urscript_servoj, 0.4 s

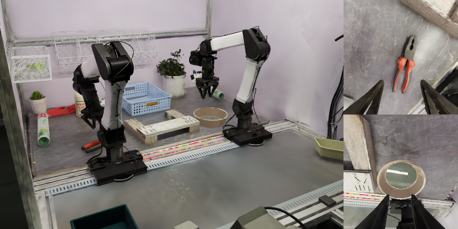R joints 19 79 63 -74 1 9, 214 -233 138, 1 -1 -100, 16 -99 1, 44. L joints 12 73 44 -59 11 67, 198 311 80, 7 -19 -98, -83 -55 4, 76. Camera -931 530 587, 83 -41 -38, -44 -90 0
servoj([0.3262, 1.3825, 1.1047, -1.2876, 0.0179, 0.1517]) # right
rq_move(134) # right
servoj([0.2076, 1.2659, 0.7730, -1.0294, 0.1909, 1.1765]) # left
rq_move(48) # left

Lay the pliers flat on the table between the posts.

servoj([0.3233, 1.3969, 1.1173, -1.2919, 0.0057, 0.1508]) # right
rq_move(133) # right
servoj([0.2784, 1.2577, 0.6981, -0.9800, 0.2653, 1.4733]) # left
rq_move(46) # left
